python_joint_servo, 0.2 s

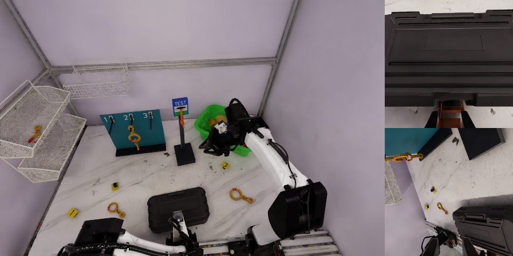R joints 8 84 83 -62 -40 40, 309 -140 253, 23 68 -70, -26 -65 -72, 24. L joints -99 117 80 -71 -48 -113, 76 -27 68, 76 9 -64, 10 -99 -1, 19. Camera -126 -65 822, 69 -5 -72, -8 -100 -1
right.servo_j([0.144, 1.459, 1.443, -1.082, -0.691, 0.694])
right.gripper.move(0.024)
left.servo_j([-1.724, 2.051, 1.389, -1.231, -0.838, -1.974])
left.gripper.move(0.019)

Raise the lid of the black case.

right.gripper.move(0.023)
left.servo_j([-1.706, 2.061, 1.372, -1.168, -0.844, -1.964])
left.gripper.move(0.020)
